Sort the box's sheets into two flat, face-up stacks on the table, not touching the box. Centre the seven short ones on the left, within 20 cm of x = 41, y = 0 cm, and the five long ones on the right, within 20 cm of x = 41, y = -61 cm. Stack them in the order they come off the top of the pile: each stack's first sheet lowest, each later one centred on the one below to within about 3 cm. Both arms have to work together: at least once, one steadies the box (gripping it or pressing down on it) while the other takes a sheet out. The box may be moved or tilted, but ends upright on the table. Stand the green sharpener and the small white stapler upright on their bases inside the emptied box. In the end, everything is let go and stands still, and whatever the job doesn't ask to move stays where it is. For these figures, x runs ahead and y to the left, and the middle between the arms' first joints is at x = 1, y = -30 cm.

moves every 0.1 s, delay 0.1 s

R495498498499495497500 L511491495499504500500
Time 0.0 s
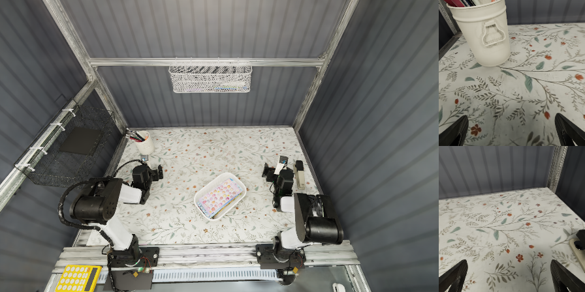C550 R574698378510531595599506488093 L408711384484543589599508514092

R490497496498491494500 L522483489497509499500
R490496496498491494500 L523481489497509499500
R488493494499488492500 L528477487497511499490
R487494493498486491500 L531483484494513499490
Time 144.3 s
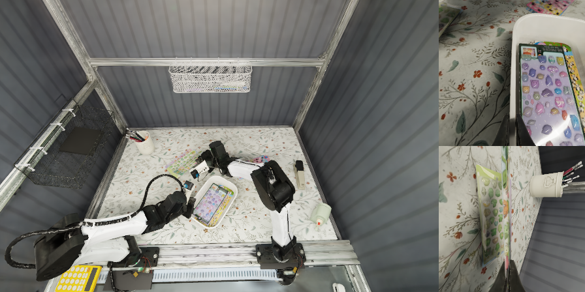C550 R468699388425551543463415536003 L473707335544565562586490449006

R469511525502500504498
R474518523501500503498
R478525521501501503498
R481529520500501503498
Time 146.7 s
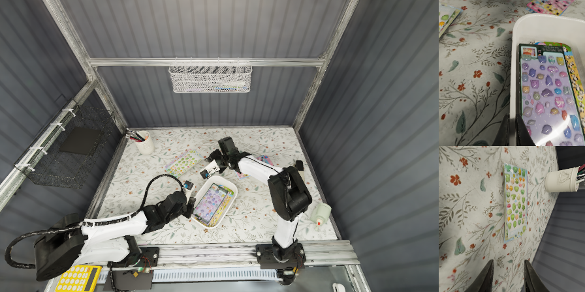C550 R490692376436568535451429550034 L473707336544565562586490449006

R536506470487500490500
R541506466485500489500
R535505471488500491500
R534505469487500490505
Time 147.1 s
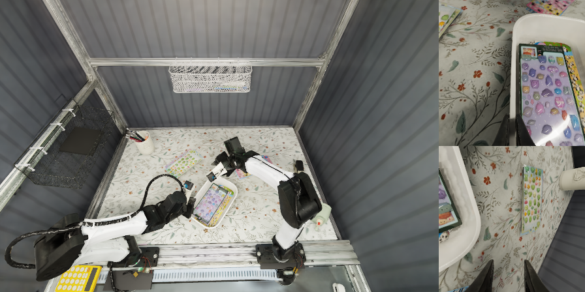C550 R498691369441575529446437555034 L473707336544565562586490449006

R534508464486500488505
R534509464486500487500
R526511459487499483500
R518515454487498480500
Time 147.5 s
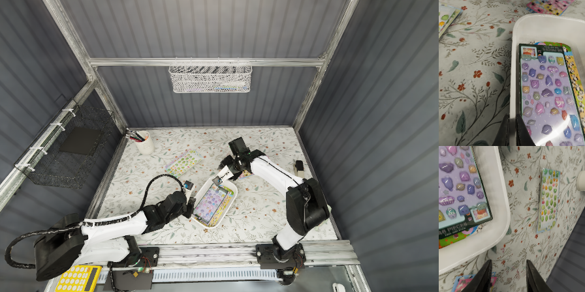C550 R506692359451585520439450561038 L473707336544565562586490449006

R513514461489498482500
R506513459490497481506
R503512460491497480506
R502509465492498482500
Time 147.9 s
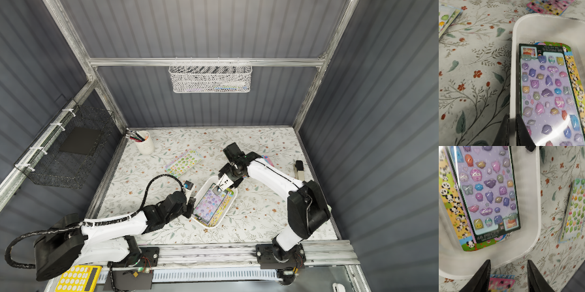C550 R505696348463592511428464560043 L473707335544565562586490449006

R500509465492499481500
R501512465492500479500
R502513469492501481500
R504522471494501481500
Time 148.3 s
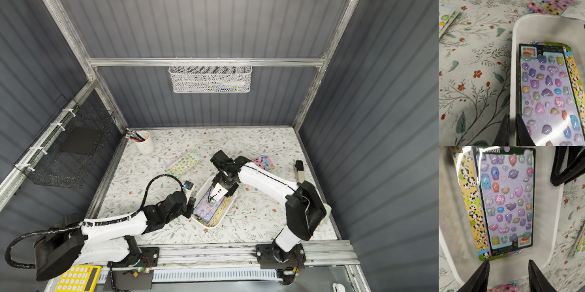C550 R501697337476597506420477555043 L473707335544565562586490449006

R507527478497503483500
R507524484498503486500
R509528488500504489500
R510528496501505492500
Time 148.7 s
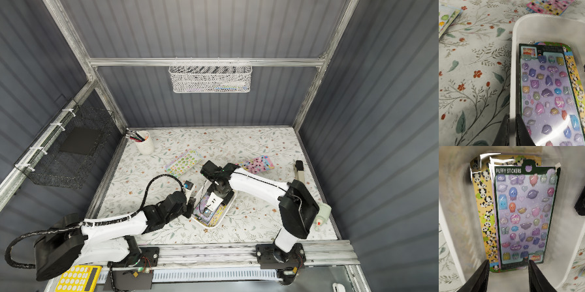C550 R500702332487599506417486554043 L473707335544565562586490449006

R508528498502504494500
R505523499503504495500
R503520500502503496500
R504516500501503496500
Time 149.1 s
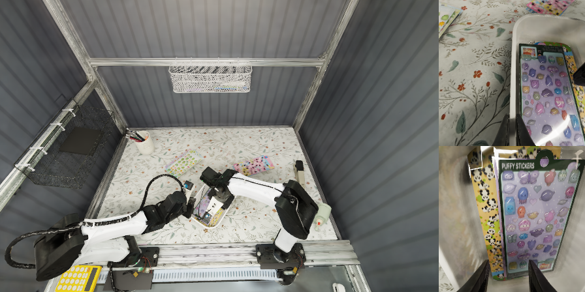C550 R501708331489599510418485555043 L473707335544565562586490449006

R505514500500503496500
R505514499499503496500
R505516498498502496500
R505517498497502495500
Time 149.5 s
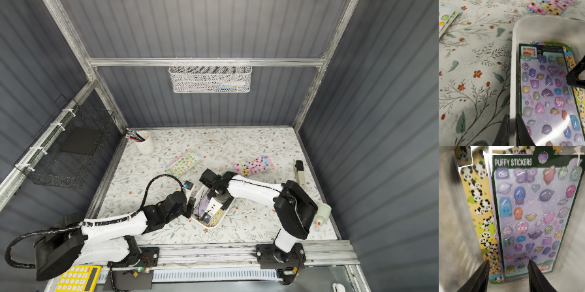C550 R501710333488598513418483555043 L473707335544565562586490449006

R505516497497502495500
R505515497497502495500
R506512497497502496500
R507511496497502495500
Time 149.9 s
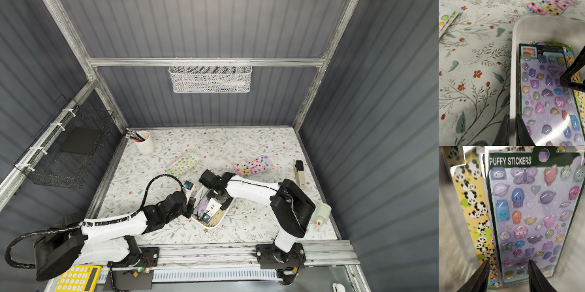C550 R500712333488598513419483555043 L473707335544565562586490449006

R508511495497502495500
R508510495497502495500
R508510495497502495500
R508510495496502495500
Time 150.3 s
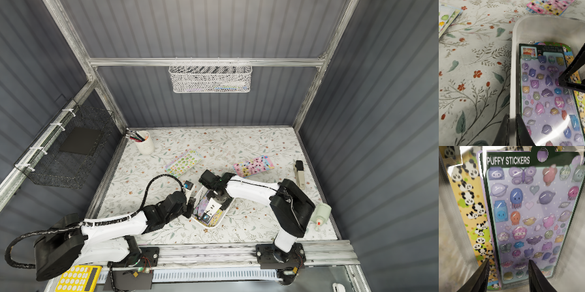C550 R500712333488598513419483556043 L473707335544565562586490449006

R508509495497501495500
R507506496497501496500
R505502497
R503500498
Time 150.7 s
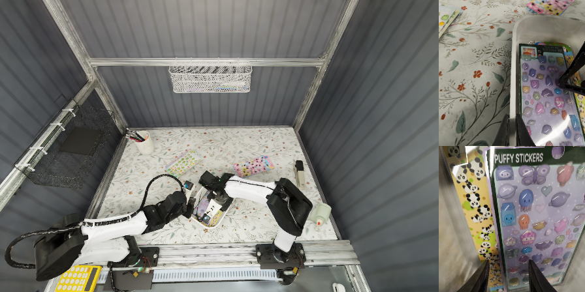C550 R502715332492599510419488557043 L473707335544565562586490449006

hold
hold
hold
hold
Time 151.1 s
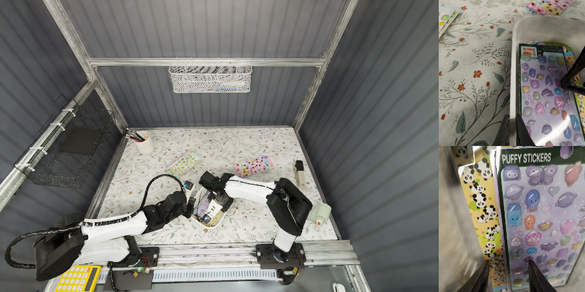C550 R502715332493599510419489557043 L473707335544565562586490449006

R499499502
R499499501
R499499501
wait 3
R497499502500501501500
R496498504500502501500
R494499506500506501500
R493498507500509502500
R493498508500511502500
R492498508499512502500
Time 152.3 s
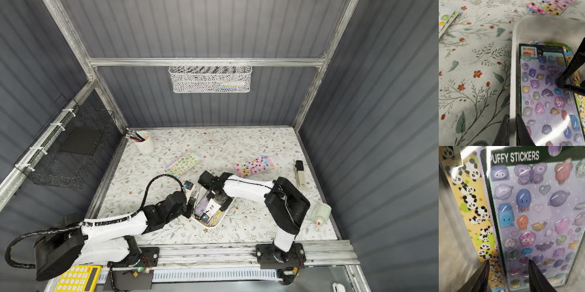C550 R500715333493599510423489563044 L473707335544565562586490449006

R493498507500509502500
R493498506500506502500
R494498505500503501500
R491498507
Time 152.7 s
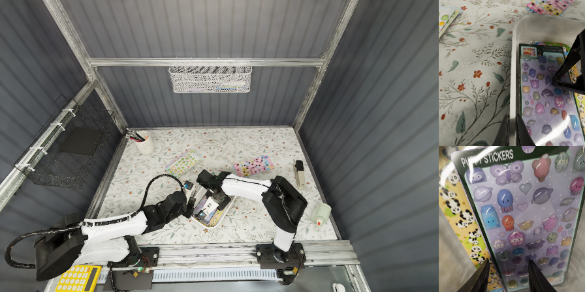C550 R499715334493599510426488567044 L473707335544565562586490449006

R492498507
R494498505501501502500
R493497505502501503500
R493497505502501503500
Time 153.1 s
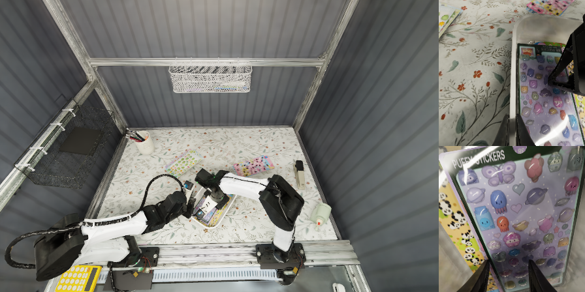C550 R498715335494599509427489567044 L473707335544565562586490449006

R494497505502501503500
R494497506502502503500
R494497505502501503500
R494497505502501503500
R494497505502501503500
R495497505501501503500
R495497504
R495498504
R495498504
R495498503
R495498503
R495498503
R495498503
R496498502
R496498502
R496498501
R496498501
R496498501
R496498501
R497498501
R497498501
R497499501
R497499501
R498499501
R498499501
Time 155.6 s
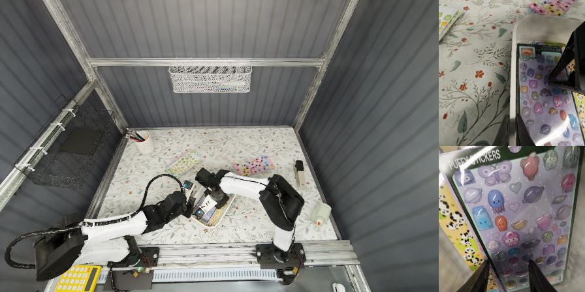C550 R497715336492599510428488568044 L472707336543565562586490450006

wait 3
R498497501500500503500
R498494501499499505500
R498491500496498509500
R498489499493497512500
R497487498491495515495
R497487497489494516494
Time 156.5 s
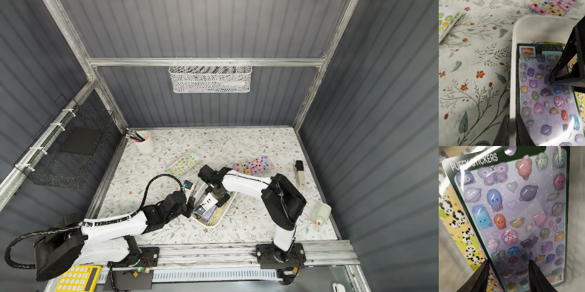C550 R497713336484599503430486570043 L472707336543565563587491451006

R497488496491491518493 L502501499
R496487495493490520500 L503501498
R495485495501487523494 L503501497
R494484495507485525495 L503501497
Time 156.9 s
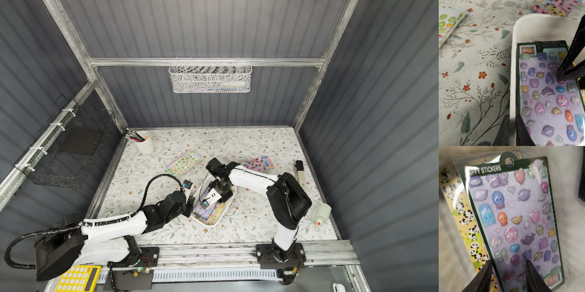C550 R497709337467594493430480568036 L471707337542565564587491451006

R493485497513485524494 L503501497
R492487499517486522500 L503501497
R491491503520488520494 L503501497
R491493507523490519500 L502501498
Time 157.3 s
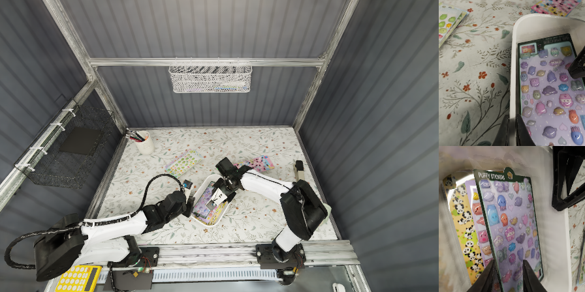C550 R496705336447585500430457558029 L471707337542565564587491451006

R489496511523494518494 L502501498
R487498516524496518500 L503501498
R485499518519498513500 L503500498
R483497519515498509500 L504499498501503500494
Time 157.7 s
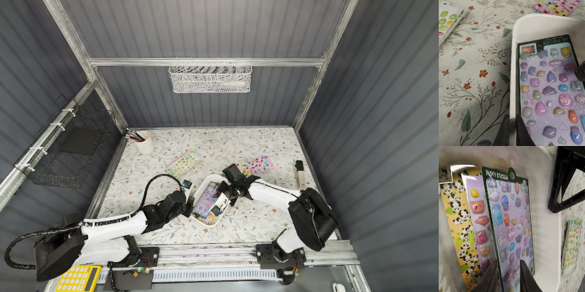C550 R497708336438578508434443549025 L471707337541565563588491453006

R483494518512498507487 L505499498501503499494
R486496516511498505487 L506499497501504499494
R487496514511498505480 L507499496500505499494
R489496513511498506486 L509499495500506499494
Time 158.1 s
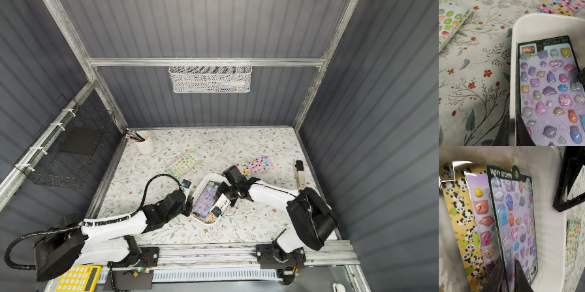C550 R497708337439578509434443549006 L469707338539566565589492455006

R493483510510498506495 L510498494500506498494
R497471507509498505495 L510498494500506498494
R503454504510498507495 L510498494500506498494
R510442501509499507495 L510499494500506498494
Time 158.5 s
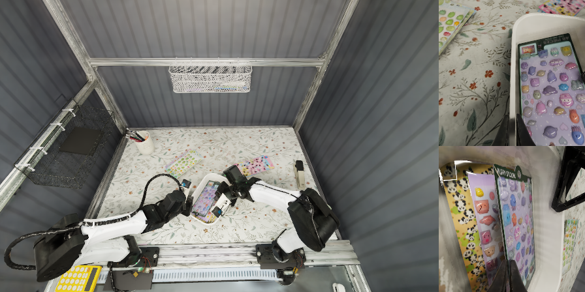C550 R497704337436576511435439545004 L470707338540565565588492453006

R515442497508500508500 L507500494499504498494
R520452493506500506500 L501502497
R517474494504499502500 L498502499
R512490497 L495502502499497501494
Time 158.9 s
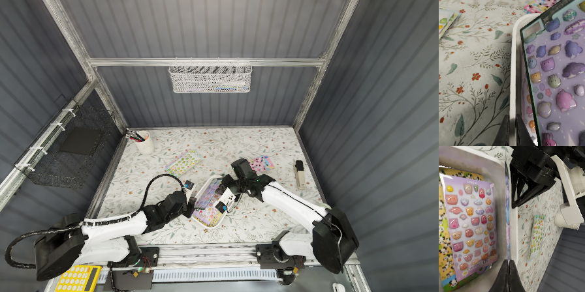C550 R499684337427566518444427538003 L474707335548565559583489446006

R509505496500499495498 L492501505501495501494
R508509495498500495498 L490501508502493502494
R508510496497501495498 L490500508502493501494
R508510496497501495498 L491499508502494501494
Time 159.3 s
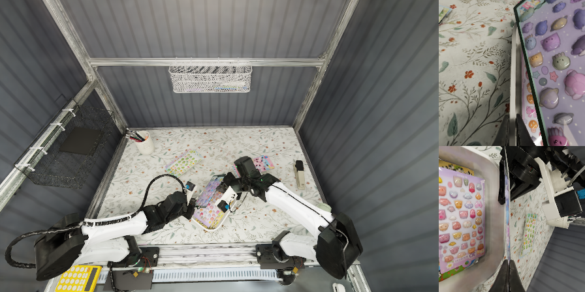C550 R499683337427566519443426537003 L475707334548566558583488445006

R508510495497501495498 L492499507502494501494
R508510495497501495498 L493499507502495501494
R507510495497501496498 L494499506502495501494
R506509496497501496498 L495499504501497500494
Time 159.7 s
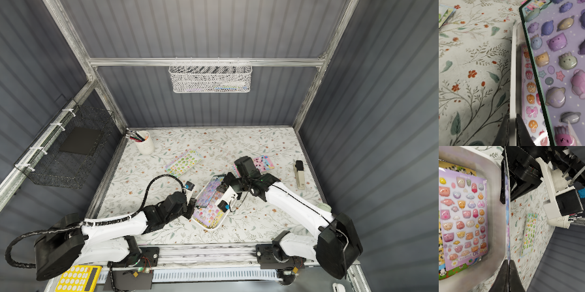C550 R500684337428567518442427537003 L474707335546565560584489447006

R505507497498500497498 L497499503
R503505497 L498499502
R502504498 L498499502
R500502499 L498499502
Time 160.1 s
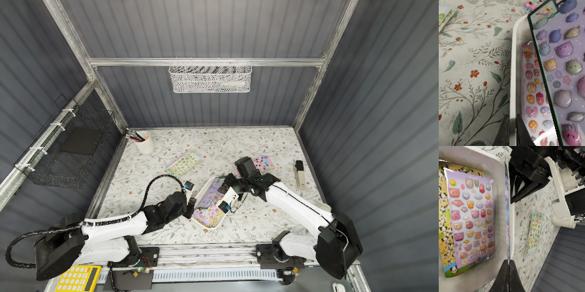C550 R501685337430569517440430539003 L473707335545565561585489449006

L499499502
hold
hold
hold
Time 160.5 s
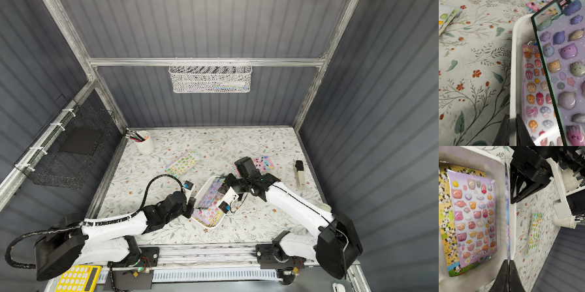C550 R501685337430569517440430539003 L473707335545565561585489449006

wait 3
R507501513501506502498
R514502527502511503498
R513501526502511503498
R512498531503512504498
R513499535502514504498
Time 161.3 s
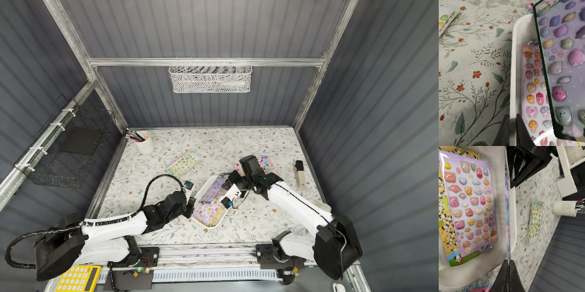C550 R506685344430567527447427542003 L473707336545565561585490449006

R515501537502515504498
R513503543502516504498
R508504545503516505498
R504503539503514505498
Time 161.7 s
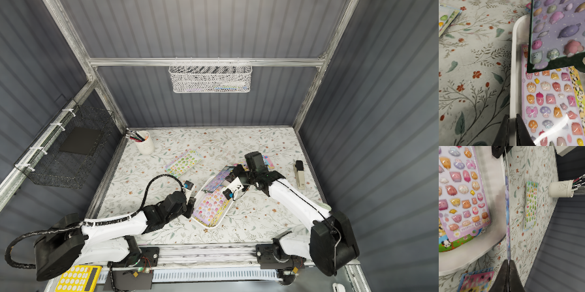C550 R511687356434564538455425548003 L473707336545565561585490449006

R490502536503510505498
R476501532504506506498
R471502530504504505498
R462497529506501506498
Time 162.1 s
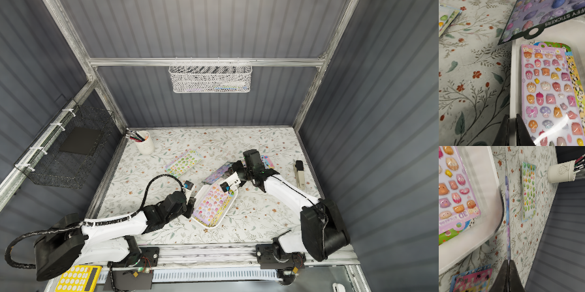C550 R507692362435564541458425551003 L473707336545565561585490449006

R458490530508500507498
R454490531508500507498
R466491524506500506498
R466492523506501506498
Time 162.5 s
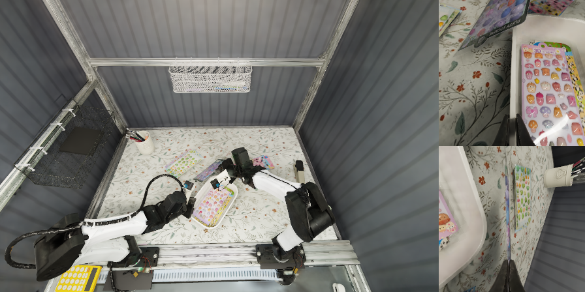C550 R496693369432560542459421546003 L473707336545565561585490449006

R464493524506500506498
R455496526506499506498
R465495521505500505498
R466495520505500506498
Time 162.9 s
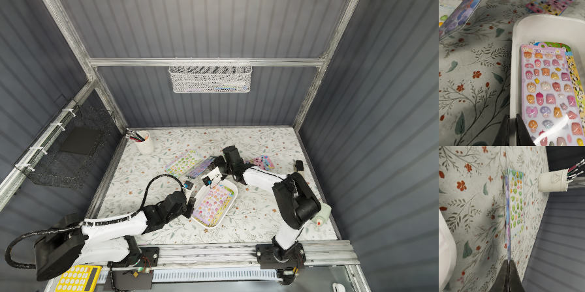C550 R486695374430557542460419543003 L473707336545565561585490449006

R463494522505500506498
R454496526505499506498
R464497519504499505498
R466499518504499505498
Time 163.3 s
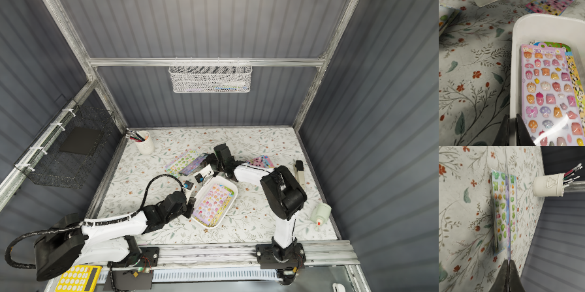C550 R475696379427554542461417539003 L473707336545565561585490449006

R465501520504500506498
R460503523504499506498
R462513521503500505498
R467520520503500504498
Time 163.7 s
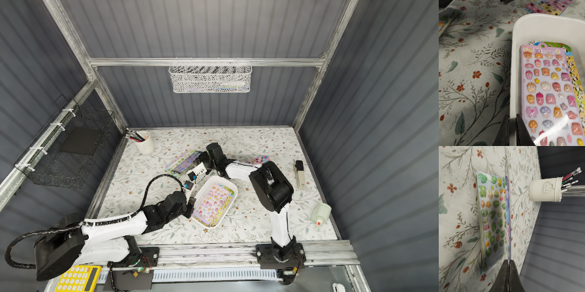C550 R465701385425551542462415537003 L473707336545565561585490449006

R473523519502501504498
R478524518502501504498
R484510513502501504514
R489505506500501502512
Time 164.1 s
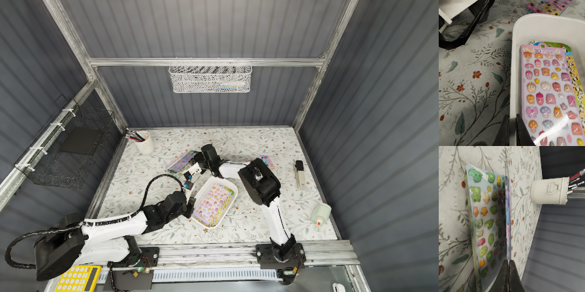C550 R461706389424548543464413534004 L473707336545565561585490449006

R497502497499501501517
R502498493499501502508
R508497486499501502509
R514493481
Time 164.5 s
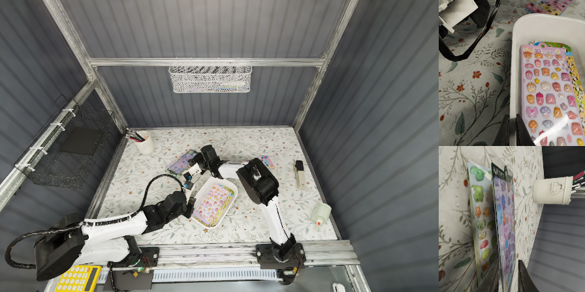C550 R464711386426552541461416537024 L473707336545565561585490449006

R516467488502501504505
R516445497504501505500
R524438498502501503500
R535445493497501499500
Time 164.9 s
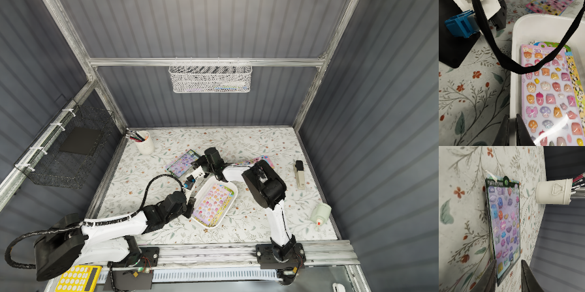C550 R469697384425549544464413535027 L473707336545565561585490449006

R541470483491500494506
R542493474487499490506
R541509467484498487500
R528514473487498490500
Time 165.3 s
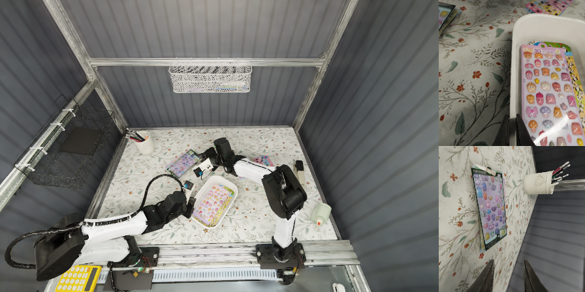C550 R481689380429556542460418541032 L473707336545565561585490449006

R529510473487498490500
R532507473487499490500
R538504470486499489500
R541502468486499489505
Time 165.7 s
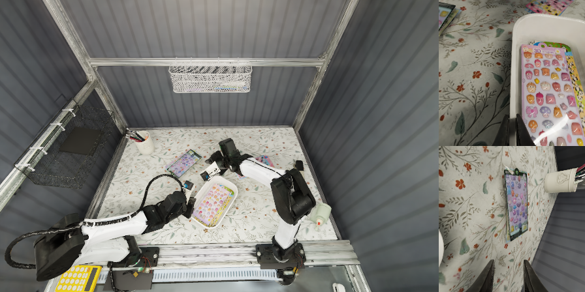C550 R492691373437569535451429551033 L473707336545565561585490449006

R542504466485499488505
R541507465484499488500
R538510460483498486500
R535510456483497484500
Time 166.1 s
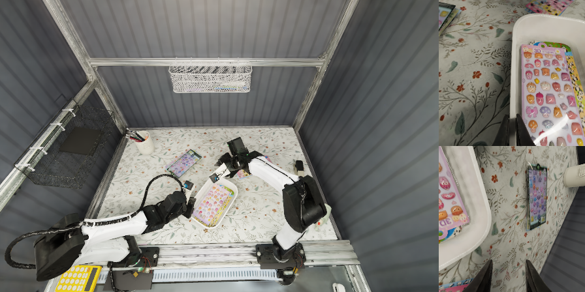C550 R503691366444579527445441559037 L473707336545565561585490449006

R526507463487497486500
R515508461489497484505
R505508458491496481505
R501505466493496485500
